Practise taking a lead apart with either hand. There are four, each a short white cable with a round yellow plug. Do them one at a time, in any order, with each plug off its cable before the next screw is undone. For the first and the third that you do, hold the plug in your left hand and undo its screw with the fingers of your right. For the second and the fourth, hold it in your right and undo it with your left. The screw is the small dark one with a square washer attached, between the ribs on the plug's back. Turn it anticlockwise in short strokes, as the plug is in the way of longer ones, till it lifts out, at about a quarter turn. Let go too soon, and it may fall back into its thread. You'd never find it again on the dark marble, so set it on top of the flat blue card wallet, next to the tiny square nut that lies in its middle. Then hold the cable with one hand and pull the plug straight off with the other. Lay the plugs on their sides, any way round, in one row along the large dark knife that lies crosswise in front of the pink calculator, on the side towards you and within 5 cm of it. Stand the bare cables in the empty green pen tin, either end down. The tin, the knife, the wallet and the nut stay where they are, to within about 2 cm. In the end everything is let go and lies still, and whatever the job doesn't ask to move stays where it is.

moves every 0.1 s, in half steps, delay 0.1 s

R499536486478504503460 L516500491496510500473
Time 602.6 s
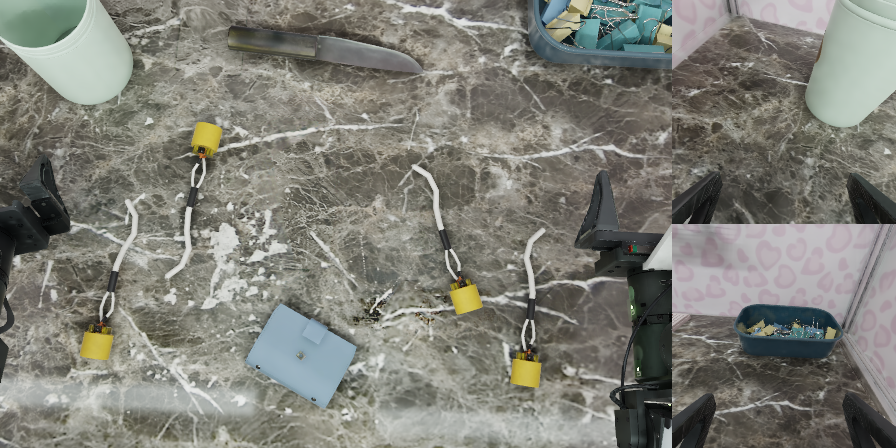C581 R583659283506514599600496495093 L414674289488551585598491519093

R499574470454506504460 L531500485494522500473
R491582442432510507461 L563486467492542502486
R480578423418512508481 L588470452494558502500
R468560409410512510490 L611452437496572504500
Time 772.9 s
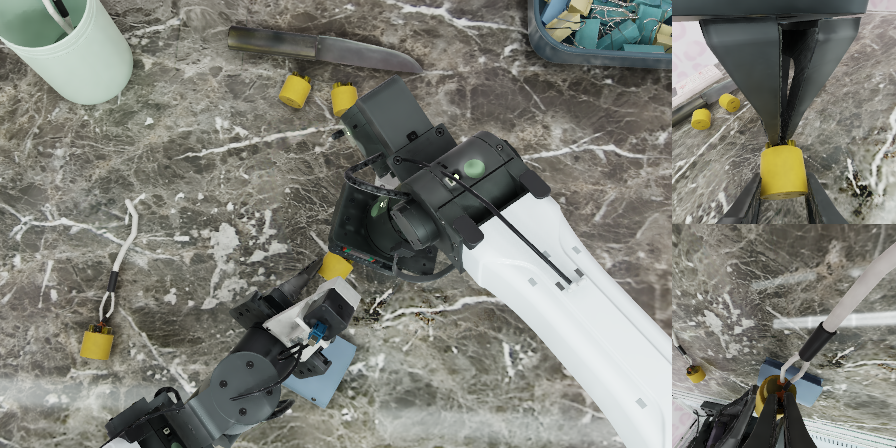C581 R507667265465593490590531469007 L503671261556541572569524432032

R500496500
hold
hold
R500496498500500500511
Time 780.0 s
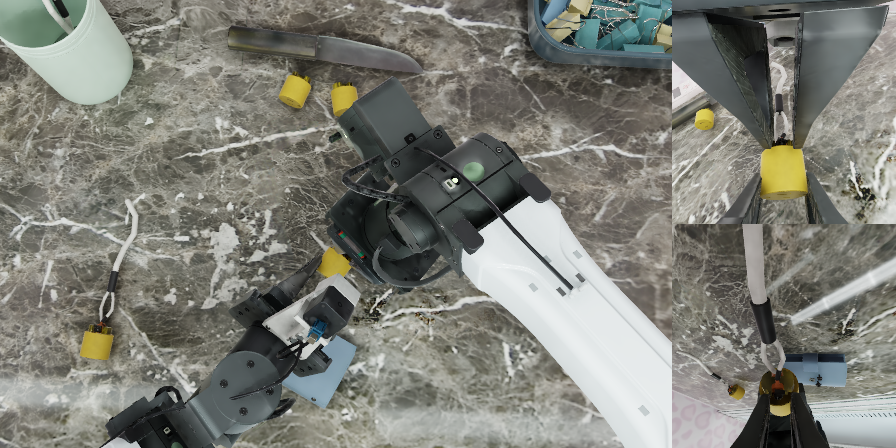C581 R506666264465593489568518429016 L503670261555541573570525433032

R504506504
R506506504
R506504502
R504504502
R504504502
R504502502
R504502502
R504502502 L502496502
R502502502 L500496502
L500496502
L502496500
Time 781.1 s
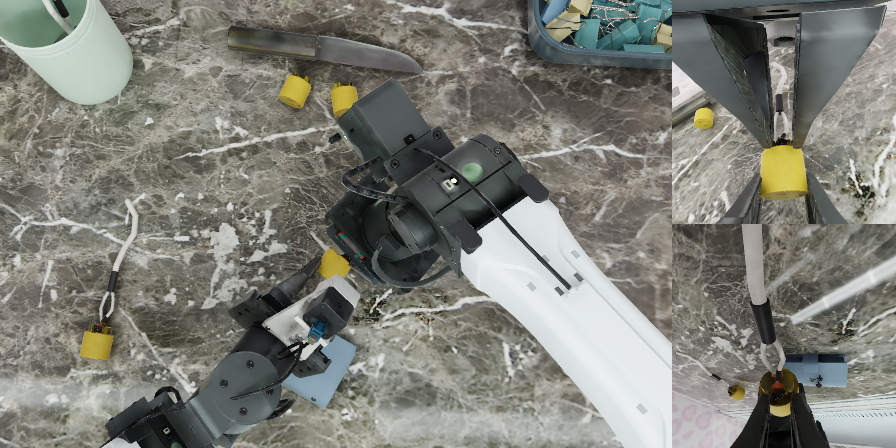C581 R506666263464593489568518429016 L503671261555541572570525433031

L502496500
L502496502
L500496502
L502496502
L502496500
R502500504 L502496500
R504500506 L502496502
R502502506 L500496502
R498502506 L500496502
R494502504 L502494500
R494502502 L502494500
R494502502 L502494502
R496502504 L500494502
R498502504 L500494502
L502494502
L502494502
L502494502
L502494502
L502494502
R500500504 L502494502
R502500506 L502494502
R500500506 L502494502
R500500506 L502494502
R498500502 L502494502
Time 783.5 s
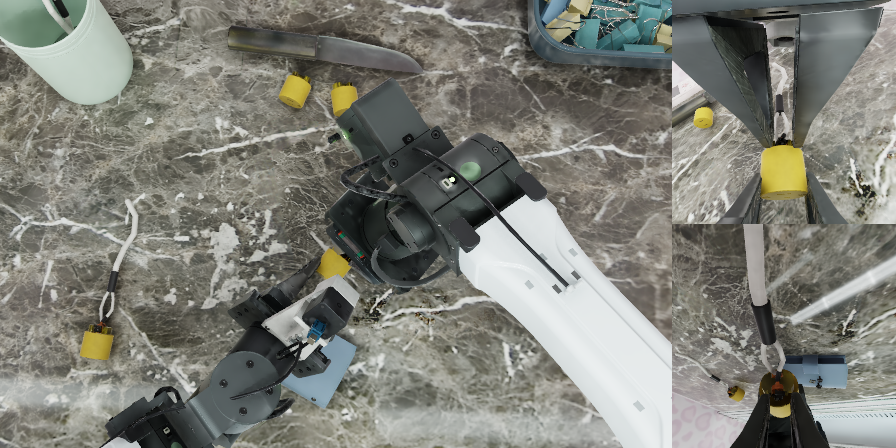C581 R506667264465593489568517429017 L503671261555542572570525433031

R496500500 L502494502
L502494502
L502494502
L502496500
R496496498
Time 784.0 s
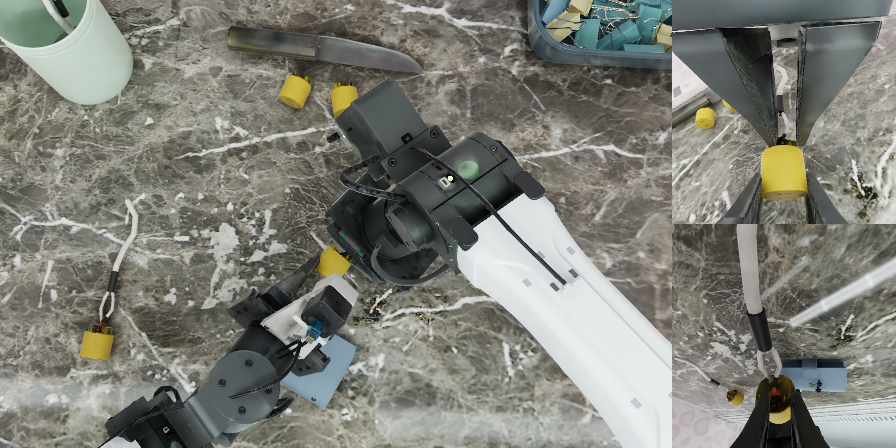C581 R507668264466594490568517429017 L502671261555541573570525433031

R496496498
R496496498
R496496498
R496496498
R496496498
R498496500
R498496500
R496496500
R498498500
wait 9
R498498500500500502489
R498498500500500502489
R498498498500500502495
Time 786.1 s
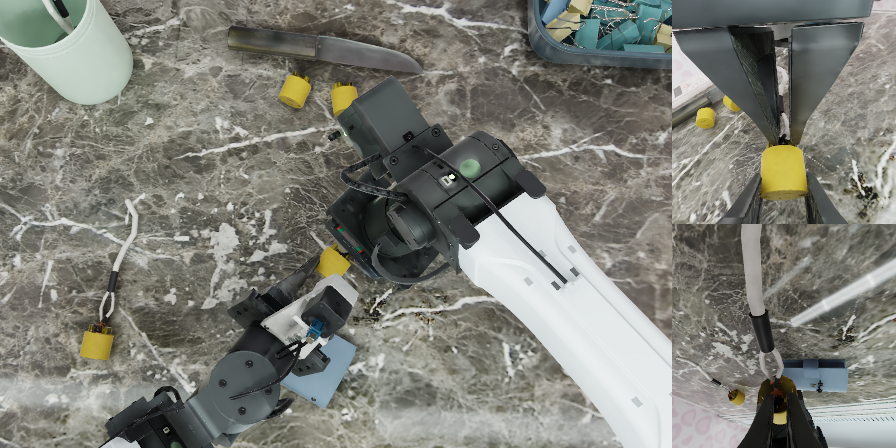C581 R507667265466593490568517429009 L502670261555541573570525433031

R498498496
R500500496
R500500494
R498498496510472502500
R498498496520446505500
R498498496528422509500
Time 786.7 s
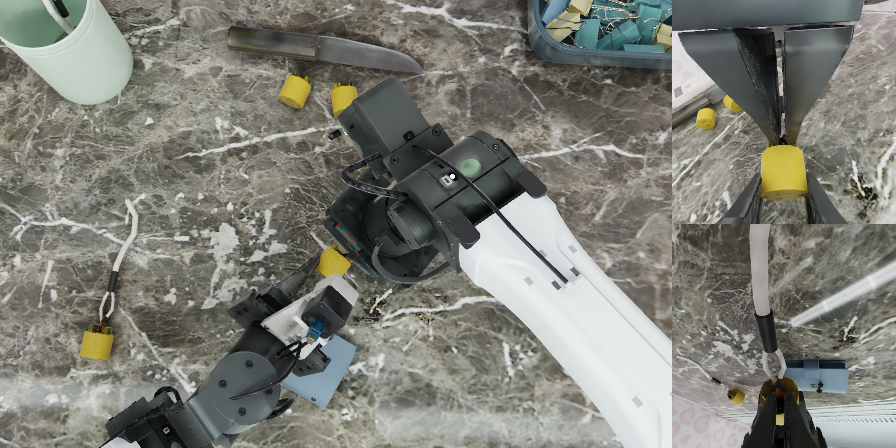C581 R506667265465593490571519432008 L503670261555541573570525433031

R496496498534410508500
R498494498526430507500
R498494500516454505500
R498490500510472504500
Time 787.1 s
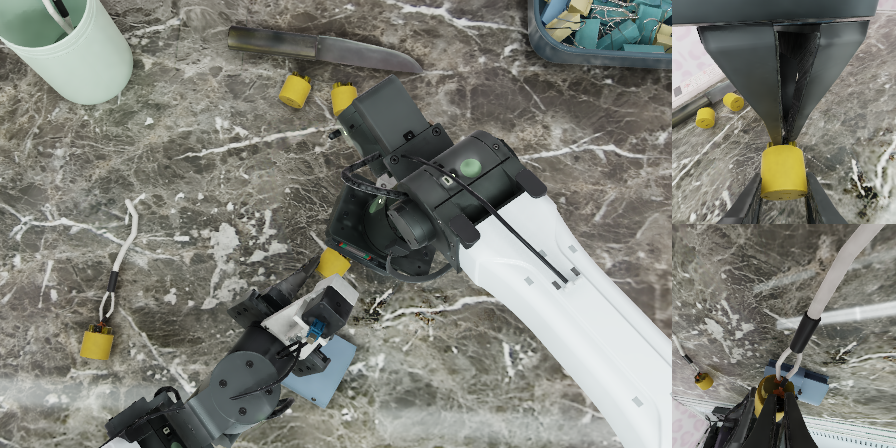C581 R506667265465593490588529461008 L502671261555541573570525433031

R498486502506482502500
R500484502504488502500
R500484502504490502500
R502486502502492502500 L498506500
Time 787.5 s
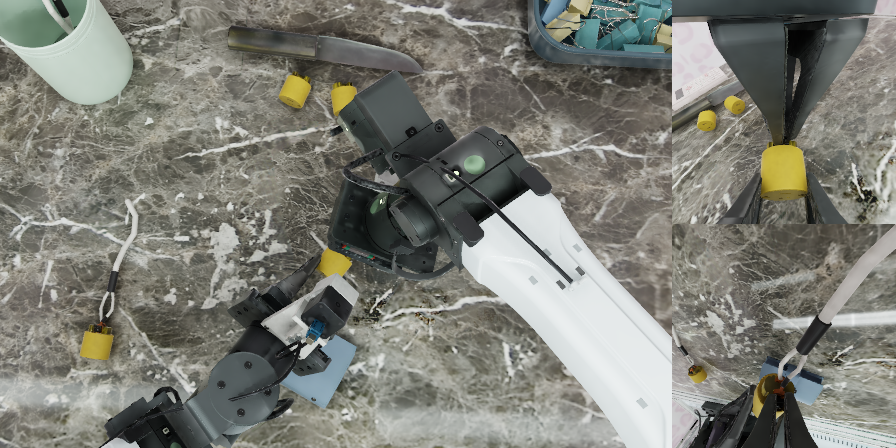C581 R507666265465593490590530468007 L503669261555540573571525434031

R504484504502494502500 L498508498
R502484506502494502500 L498508498
R500488504502494502500 L496510498
R498490504 L494514498
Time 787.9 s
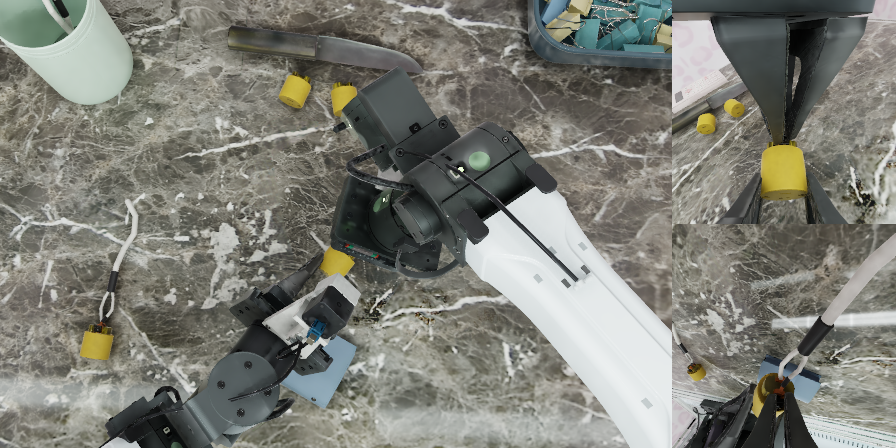C581 R507665265466593490590530469007 L503668262556539573570524433031

R498492504 L494516498496500506490
R498492504 L492514498496500506490
R498492504 L492514498498500506490
R496494504 L492516498498500506490
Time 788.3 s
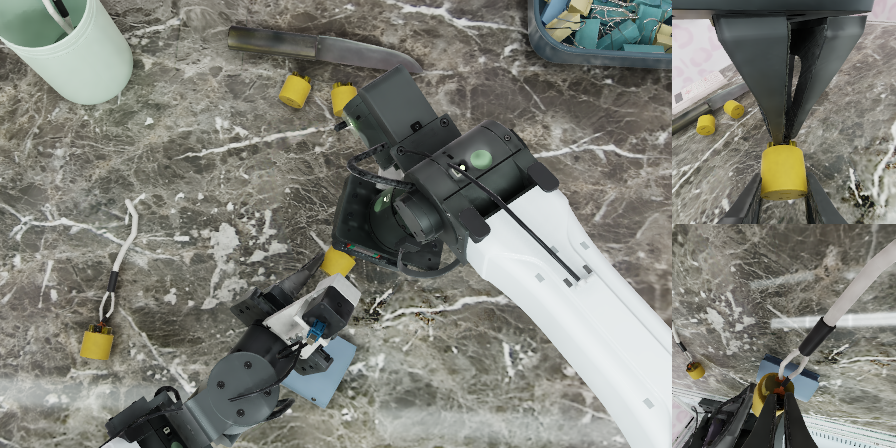C581 R508664265466593489591530470007 L504668262556538573570524433031

R498496504 L492516498496500506490
R498498502 L492518498496500506490
L494518496496500506490
L494516496496500506490
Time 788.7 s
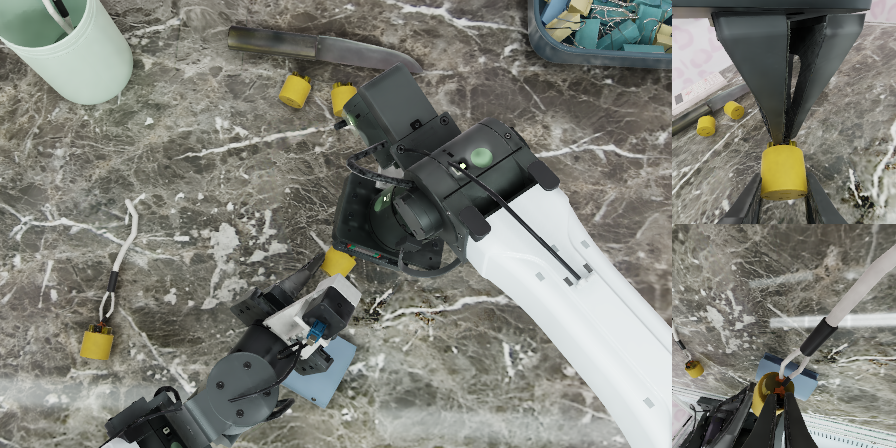C581 R508664265466593489591530472007 L504668262557538573570525433031

L494516496496500506490
L494516496496500506490
L496516496
L496514496
L496514496
L496512496
R502500504 L496508500
R506500502 L494504502
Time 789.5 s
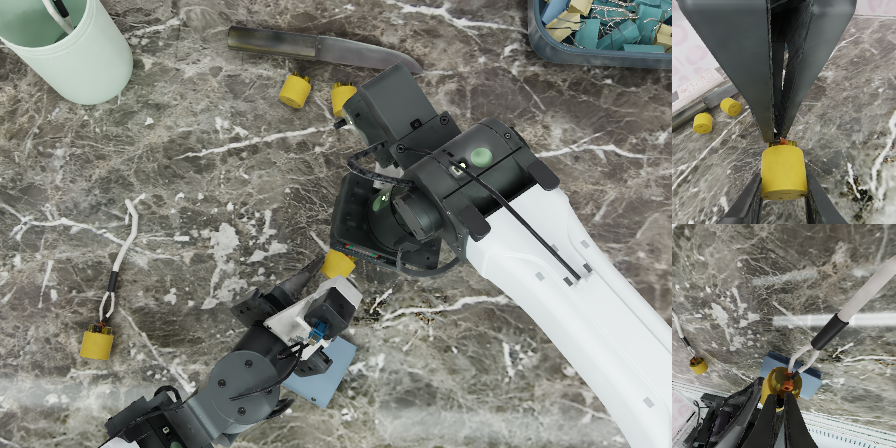C581 R507664265464592488590532472007 L504669261557540572569525432031

R508502502 L494504502
R508502502 L494504502
R506502502 L496504500
R506500502 L496502500
R504500502 L496504500
L496504500
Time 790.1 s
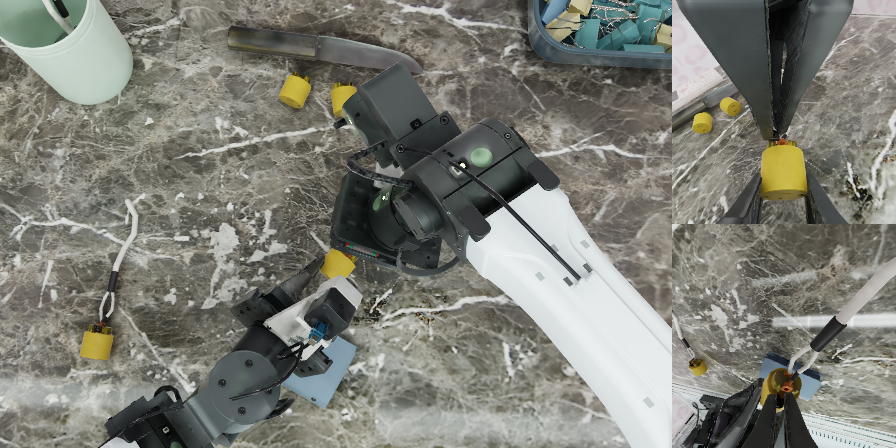C581 R507664266464593489591531472007 L504670261557540572569525432031

L496504500
L496502500
hold
hold
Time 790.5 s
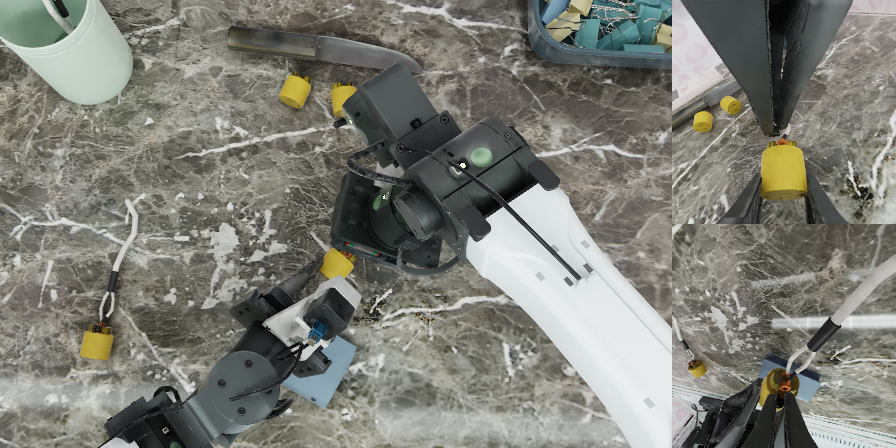C581 R507664266465593490591531472007 L503670261556541572569525432031

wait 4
R502494500
R506488500
R506490500
R504494498
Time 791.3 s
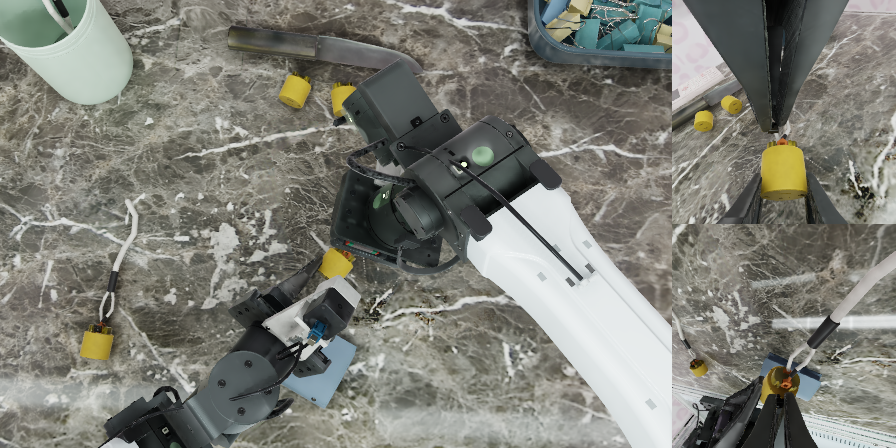C581 R507663266465593490591531472007 L503670261556541572569525432031

R502496496
R502496498
hold
hold
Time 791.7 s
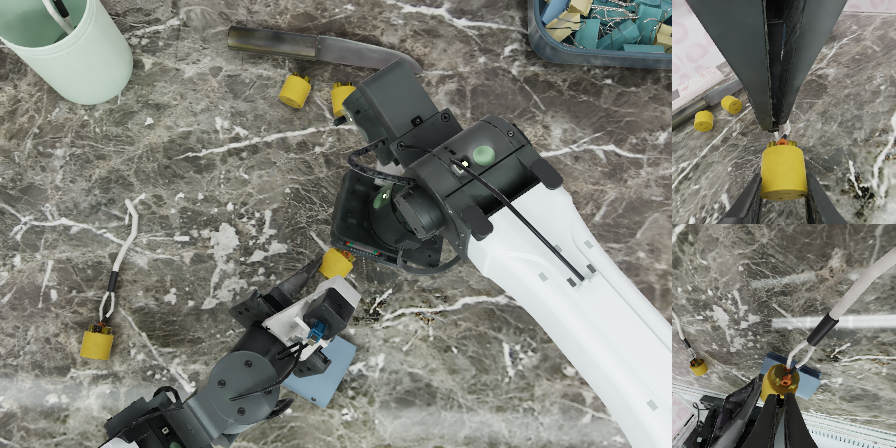C581 R507663266465593490591531472007 L503670261556541572569525432031

hold
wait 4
L506504494494510498490
L509508488488520497490
L503504488480532493490
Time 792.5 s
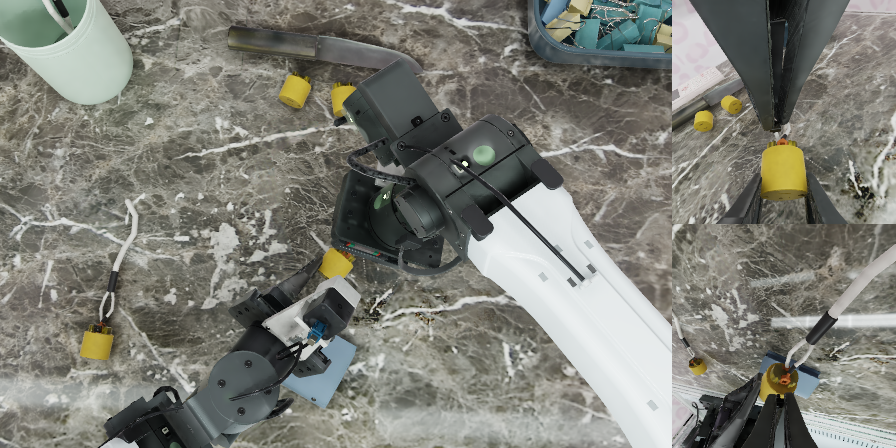C581 R507663266465593489591531472007 L503670261557541571568524431031

L495500488471540489490
R512492495500500498500 L490490490469546485490
R522488491498498494500 L491484486467550484490
R544470490501500488500 L495482484467554482490
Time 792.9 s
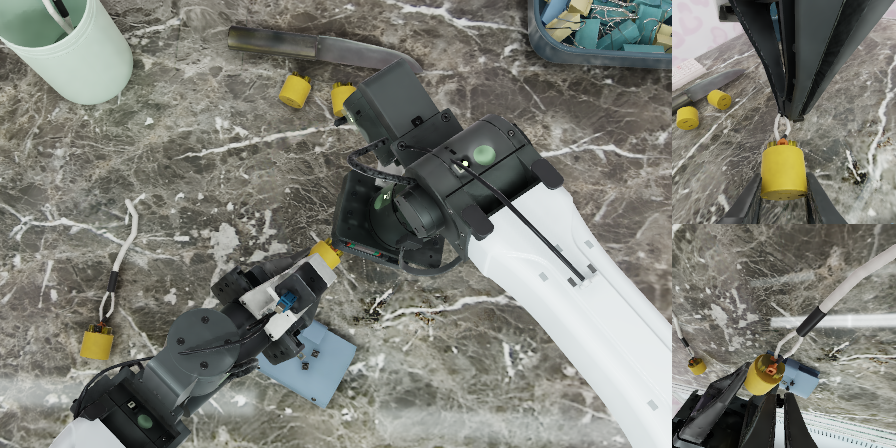C581 R508663265466593489591530472007 L499671263567546559561512422031

R562452491507502484500 L501472486467556480490
R553458469515504473500 L501466486469556479490
R538470446520504467500 L499468484469556479490
R507504432518502467500 L495480480467552482490
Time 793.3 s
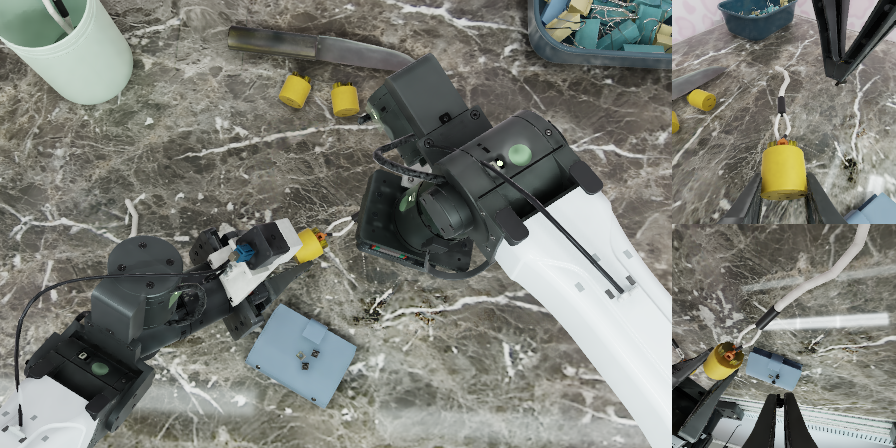C581 R515657264473596493593524472007 L495667266580546539546495411031

R482538425512502467500 L493492476465550484490
R475550447509504474500 L495498470469544485490
R470558465509508478500 L495492472471542485490
R465560474509508482500 L491486476471540483490
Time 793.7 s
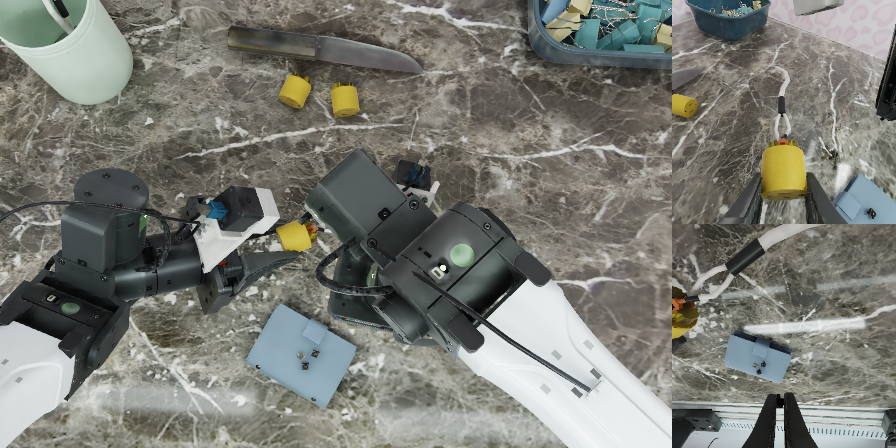C581 R511660251486599496596513477007 L493666267588544519530481406031

R463566476507508484500 L489484482471536485490
R457578472503504482500 L487482487473534483490
R457580476503504484500 L489482486473532483490
R459574482503504486500 L489480486475530483490
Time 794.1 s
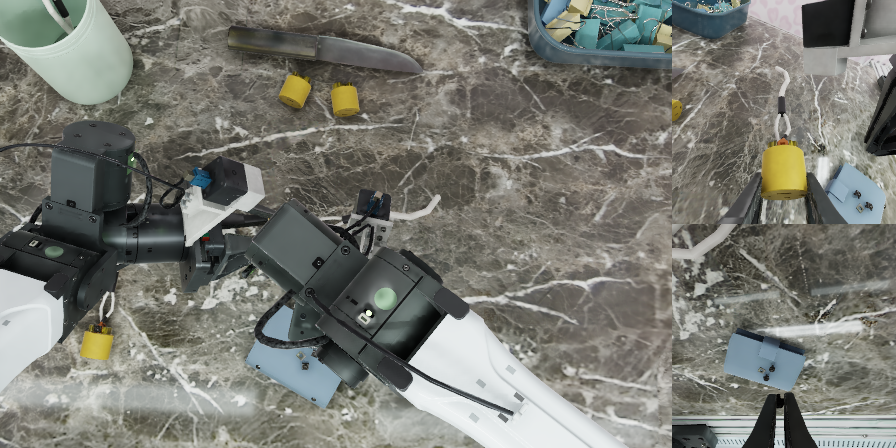C581 R503667246492600499597508478007 L490664270591541504516472405031

R473554489504506490500 L493484482479522487490
R478546493504506492500 L495484482483518487490
R480540497506506492500 L499484486485514489490
R478540495504504492500 L500484496487510489490
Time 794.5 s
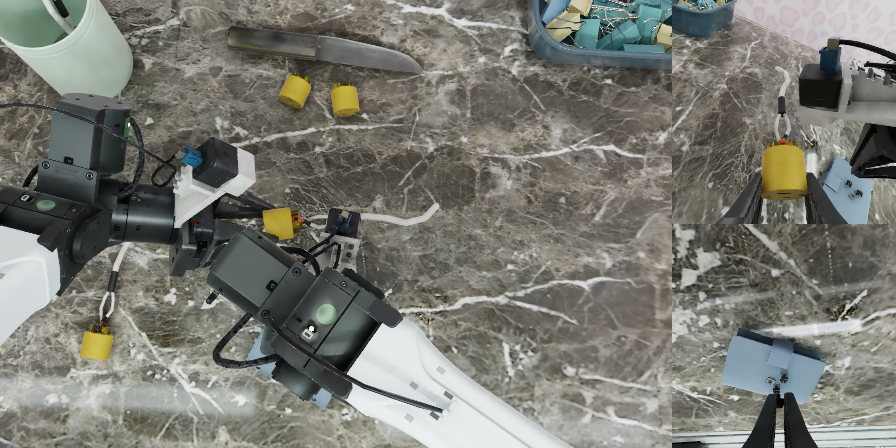C581 R498674244495600498597505478007 L489663271592539495508467406031

R478538495504502492500 L500484500490508490490
R482532497504502494500 L500484498490506490490
R490524500504502494500 L502486496490506490490
R492524498504502494500 L502488492490506490490
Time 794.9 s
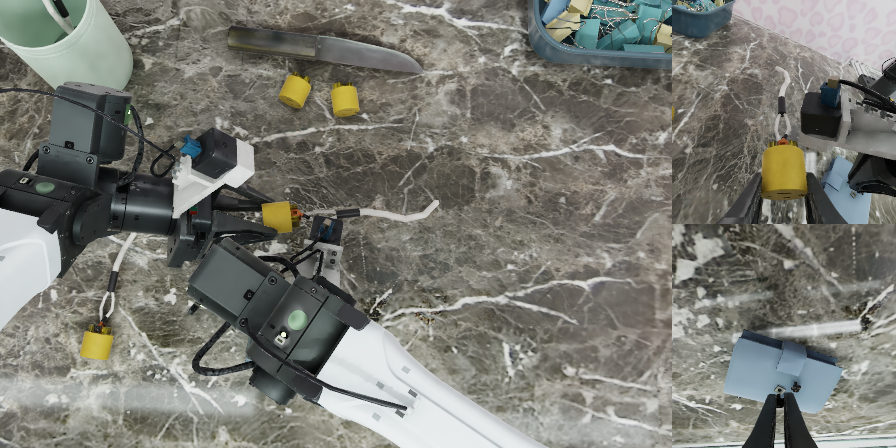C581 R495678243497600498598503478007 L489663272592539493507467406031

R490524498504502494500 L502488490490506490490
R488528497502502494500 L502486490489506488490
R490528496502502494500 L502484492489506488490
R492526496502502494500 L502486492489504488490
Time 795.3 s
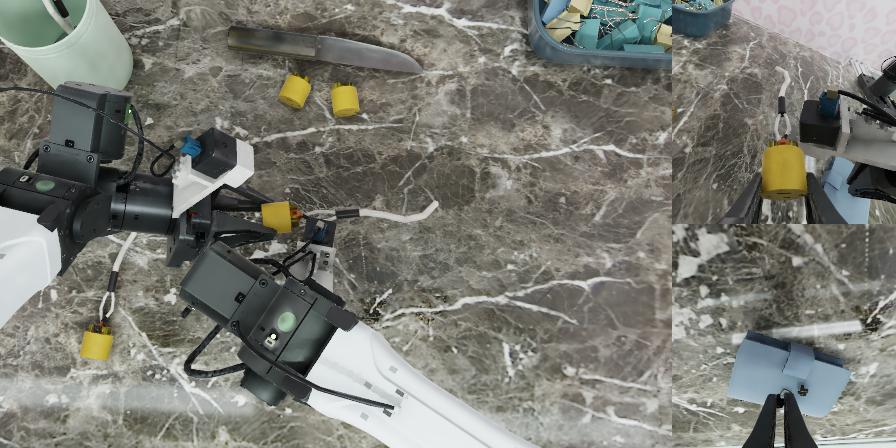C581 R493680243497600499598502479007 L489663272592538492506466406031

R496522496502502494500 L502488492492504490490
R496518496502502494500 L502490492494504494490
R498518498504502494500 L502494494
R500518498502502494500
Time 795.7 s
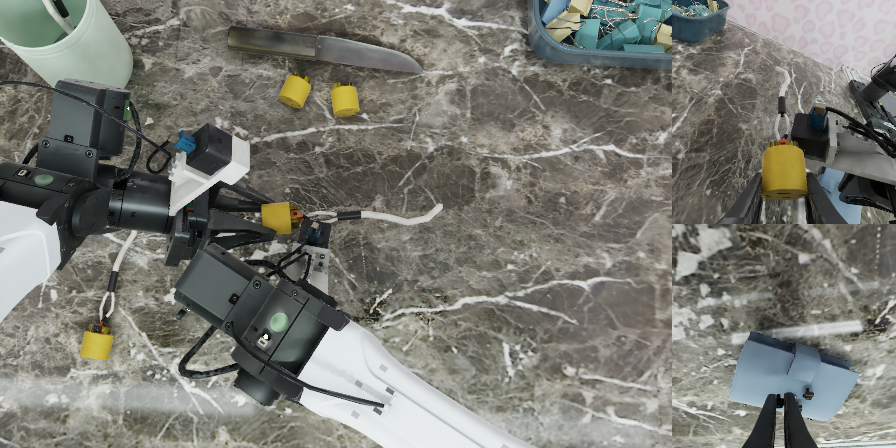C581 R493681242497600498598502479007 L489661272593534490503464407031

R502518498502500494500
R500518498502500494500
R500514498
R500510498
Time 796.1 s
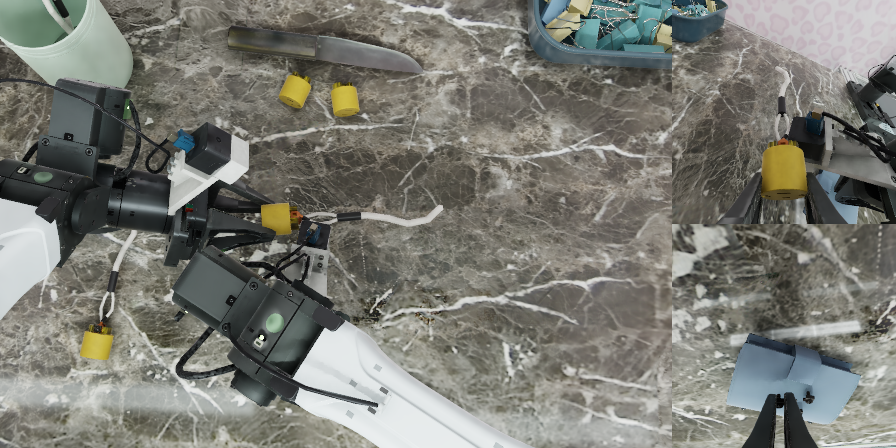C581 R493682242499600499598500478007 L489661271594534489503463407031

hold
hold
hold
R498500502502500500508
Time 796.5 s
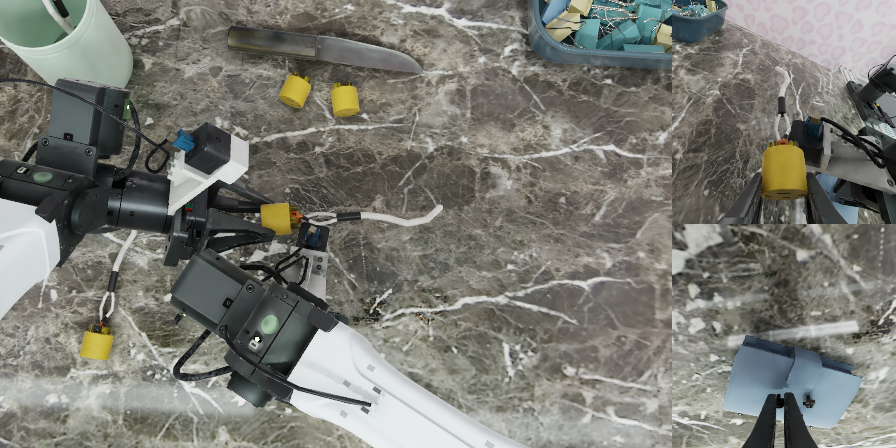C581 R493683242500600499598499478007 L489661272594534489503463407031

R498500502502500500508
R498500500502500500506
hold
hold
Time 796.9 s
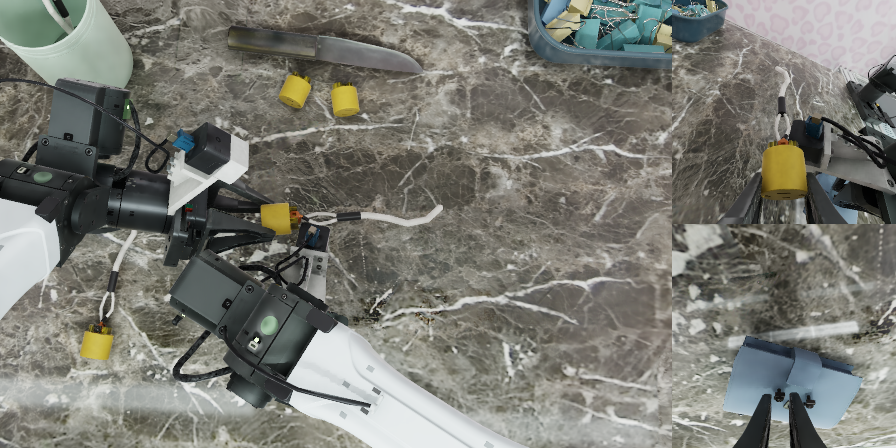C581 R493683242501600499598499478014 L489661272594534489503463407031

hold
R492486504502502510500
R484474507503504518500
R489444519510512540500
R495412528515520559500
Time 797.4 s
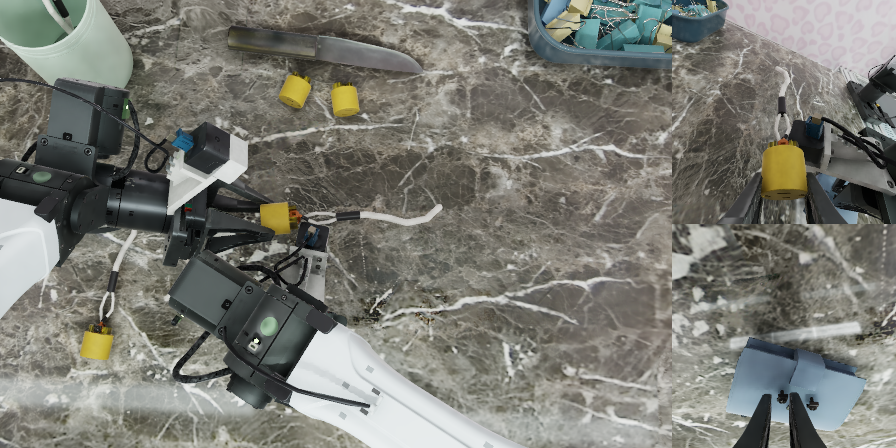C581 R492683242498600501597502477014 L489661272594534489503463407031

R516386541522528581500
R529376561527536595500
R543394564527538599500
R541408564527536601500
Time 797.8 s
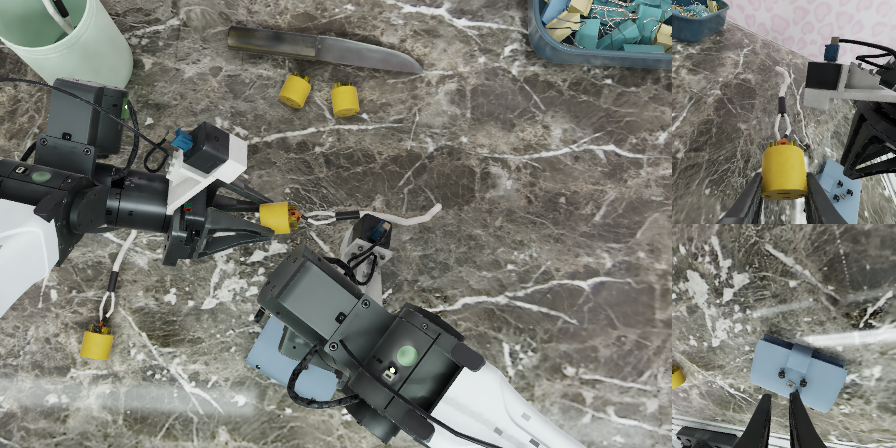C581 R500671247467593514587536466014 L488661272594534490503463407031

R541416562529532603500
R543410562533530605500
R549406562537530604500
R555400561541528604500
